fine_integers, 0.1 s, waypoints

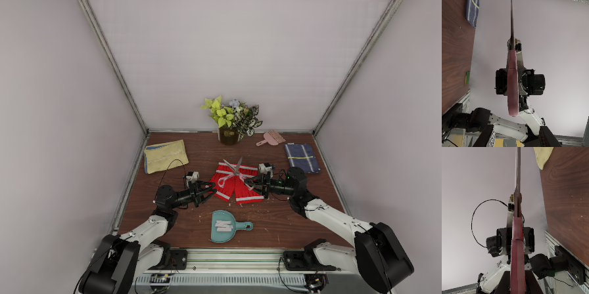R 254 -47 224, 23 96 -14, -19 -9 -98, 9. L 230 97 219, 33 -94 4, 17 10 98, 36. Camera -98 64 895, 63 0 -78, 0 -100 0
25398,-4656,22356,-16746,3384,-463,904,23039,9741,21889,14824,3962,1143,3624

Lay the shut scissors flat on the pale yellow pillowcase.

25396,-4657,22362,-16806,3372,-380,0,24318,7982,21815,14837,4457,1419,3246
